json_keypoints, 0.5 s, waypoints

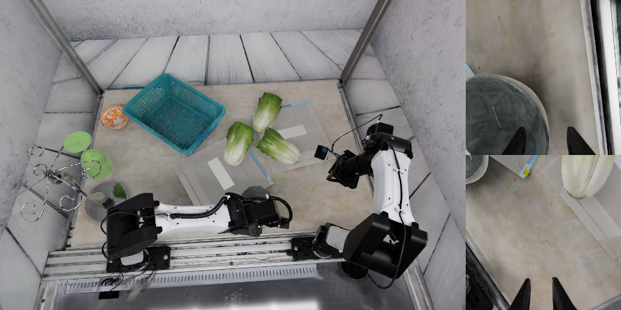R 201 -336 164, 16 29 -94, 87 -49 0, 23. L 103 -91 64, 25 -31 -92, -94 17 -31, 36. Camera -96 2 912, 46 -3 -89, -6 -100 0
{"right": {"points": [181.3, -370.8, 277.4, 182.0, -325.3, 164.4, 219.3, -346.5, 164.2]}, "left": {"points": [73.9, -53.4, 173.8, 77.0, -86.0, 55.0, 129.9, -95.4, 72.3]}}

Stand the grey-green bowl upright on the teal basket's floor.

{"right": {"points": [181.5, -369.8, 278.1, 181.7, -324.6, 164.8, 219.8, -346.2, 164.7]}, "left": {"points": [78.7, -56.6, 161.9, 81.7, -86.6, 42.4, 134.4, -96.5, 59.5]}}
